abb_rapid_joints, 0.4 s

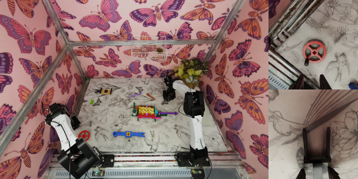R joints 10 137 113 -64 2 19, 463 -223 17, 4 -1 -100, -15 -99 0, 32. L joints 43 70 60 -71 -1 -2, 159 454 151, 12 12 -99, 71 -71 -1, 28. Camera -120 61 885, 63 1 -78, -1 -100 -2
T_ROB_R: MoveAbsJ [10.5,136.8,112.9,-63.8,1.8,18.6], vmax, fine, tool0;
T_ROB_R: g_MoveTo 31.8;
T_ROB_L: MoveAbsJ [42.8,69.8,60.4,-71.3,-0.6,-2.4], vmax, fine, tool0;
T_ROB_L: g_MoveTo 27.9;

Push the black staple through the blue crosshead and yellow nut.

T_ROB_R: MoveAbsJ [10.3,136.9,112.7,-63.6,1.8,18.7], vmax, fine, tool0;
T_ROB_R: g_MoveTo 32.3;
T_ROB_L: g_MoveTo 26.9;
